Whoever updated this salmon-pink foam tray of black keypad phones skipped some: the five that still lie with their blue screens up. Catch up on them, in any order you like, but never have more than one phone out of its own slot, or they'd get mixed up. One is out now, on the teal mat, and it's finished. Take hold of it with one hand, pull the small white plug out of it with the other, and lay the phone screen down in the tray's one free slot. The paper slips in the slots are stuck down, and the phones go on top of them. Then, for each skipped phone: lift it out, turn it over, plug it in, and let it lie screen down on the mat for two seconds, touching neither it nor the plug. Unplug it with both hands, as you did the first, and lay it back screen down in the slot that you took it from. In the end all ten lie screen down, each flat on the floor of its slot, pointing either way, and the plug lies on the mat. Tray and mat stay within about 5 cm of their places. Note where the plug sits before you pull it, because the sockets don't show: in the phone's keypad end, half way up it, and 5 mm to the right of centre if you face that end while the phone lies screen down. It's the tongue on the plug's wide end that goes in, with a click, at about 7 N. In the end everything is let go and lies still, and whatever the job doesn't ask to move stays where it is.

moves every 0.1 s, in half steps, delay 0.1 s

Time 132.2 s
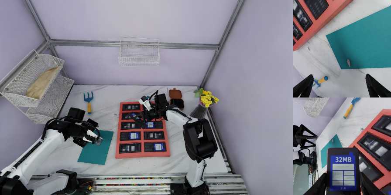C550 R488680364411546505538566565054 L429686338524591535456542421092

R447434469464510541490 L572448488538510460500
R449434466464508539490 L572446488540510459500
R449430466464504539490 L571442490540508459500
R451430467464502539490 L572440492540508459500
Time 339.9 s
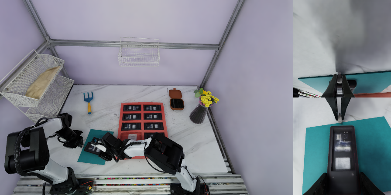C550 R437712324433572518527501596055 L405713331523597493526501597009

L510498498
L507498502
L504498500
L504498500
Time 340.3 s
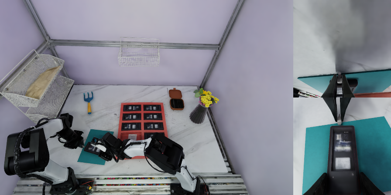C550 R437712324433572518527501596055 L406713331523597493526501596009

L504498500
L506498500
L504498500
L504498499
hold
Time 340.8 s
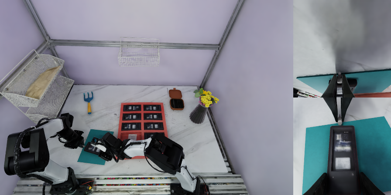C550 R437712324433572518527501596055 L407713331522597493526501597009

hold
L515500490495500493492
L527500481492500490492
L527500481492502490492
L524498485494500489492
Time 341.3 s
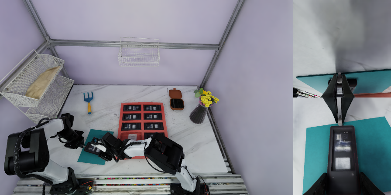C550 R437712324432571518526501596055 L407713331522597493525501597009

R498500501 L534498477490500485492
R496498501503500501490 L544496469488500479492
R494498502 L550496464485500476492
R494498502 L554494461484500474492
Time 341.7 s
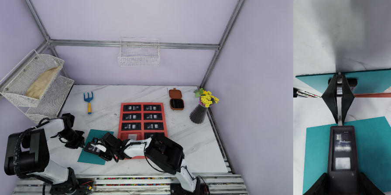C550 R437712324432572518526501596055 L408713330522597493525501597009

R493498503 L551494459482500475492
R492498501 L556494455481500471492
R490498502501500504490 L561492451480500469492
R490496502 L566492447479500467492
R488496502 L569492446477500466492
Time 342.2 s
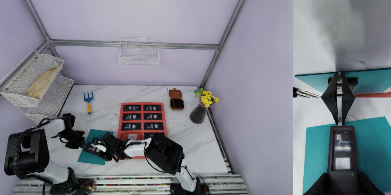C550 R437712324432572518526501597055 L408713330522597493525502597009

R488498502 L569492446476500464492
R488496502 L569492446476500464492
R488496502 L569492446476500464492
R488496502 L569492446476500464492
R488496502 L569492446476500464492
R488498502 L569492446476500464492
R488496502 L569492446476500464492
R490498502 L569492446476500464492
R490496502 L569492446476500464492
R488496502 L569492446476500464492
R490492502 L545492462483500472492
R493488503501500502490 L523492476488500481492
R493484503 L505492492494500489492
R494482502 L490492502498500494492
R494480502500500500490 L484492508499500498492
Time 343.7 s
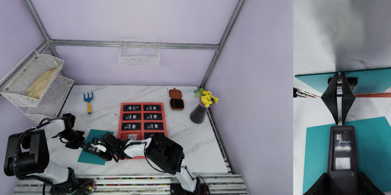C550 R437712324432572517526501597055 L408713330522597493526501597009

R501482502502500499535 L486492509499500498540
R511484500502502499535 L489496511502502499540
R511484500502502499524 L485498510500502500535
R507482502 L482500509500502500508
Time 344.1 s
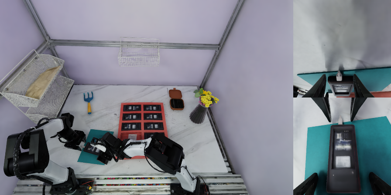C550 R438712324433572516526502597088 L407712330522597493525501597049

R502476506 L482500509502502512500
R502474506 L486502508506502521500
R502474506 L488502507509502535500
R501474504 L486500508512502544500
